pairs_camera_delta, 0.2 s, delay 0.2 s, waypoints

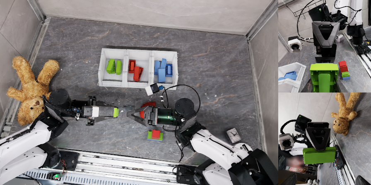R -24 78 706, -99 -6 10, 9 8 99, 86. L -90 70 700, 100 7 4, -7 99 -8, 31. Camera 878, 2 -39 -92

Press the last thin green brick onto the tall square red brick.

R: position x=-1 y=-7 z=-24 rotation rx=+6.0 ry=-4.1 rz=+0.3 grip=+1 | L: position x=+1 y=-4 z=-17 rotation rx=+6.4 ry=+3.8 rz=+0.0 grip=-12
